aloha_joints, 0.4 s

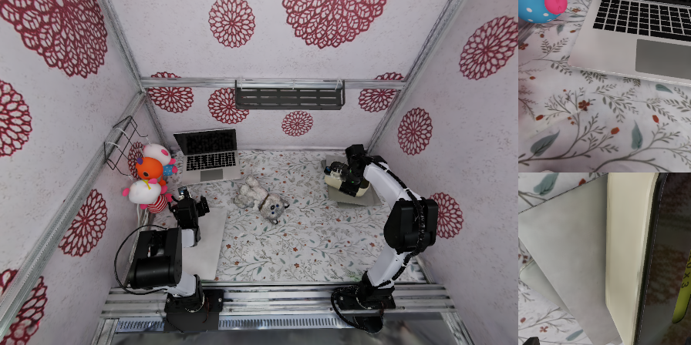R joints 2 105 88 -55 13 -60, 415 -324 139, 33 -21 -92, 81 -44 39, 79. L joints 6 87 21 38 -9 -8, 371 371 78, 87 24 -44, 29 -96 5, 93. Camera -138 91 892, 64 -2 -77, -2 -100 1
[0.105, 1.515, 0.374, 0.665, -0.155, -0.133, 1.00, 0.040, 1.825, 1.531, -0.956, 0.225, -1.054, 0.85]

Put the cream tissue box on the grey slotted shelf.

[0.105, 1.515, 0.374, 0.665, -0.155, -0.133, 1.00, 0.006, 1.945, 1.574, -0.819, 0.193, -1.092, 0.83]
